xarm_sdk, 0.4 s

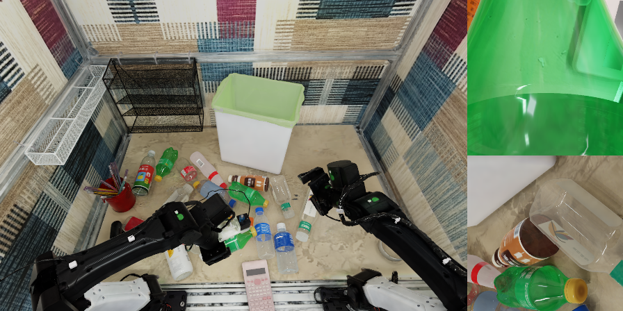R 290 -182 189, 65 31 -70, -53 -48 -70, 87. L 124 92 154, 9 -32 -94, -94 -34 2, 62. Camera -119 49 868, 63 0 -78, -2 -100 -2
right.set_servo_cartesian([289.6, -182.3, 188.9, -134.8, -8.4, -56.6])
right.set_gripper_position(799)
left.set_servo_cartesian([124.3, 92.1, 153.7, 178.6, -19.6, -69.5])
left.set_gripper_position(563)

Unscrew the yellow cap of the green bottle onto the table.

right.set_servo_cartesian([259.3, -121.6, 211.1, -121.8, 5.7, -54.6])
right.set_gripper_position(808)
left.set_servo_cartesian([159.8, 96.1, 175.7, 183.0, -29.1, -91.7])
left.set_gripper_position(498)
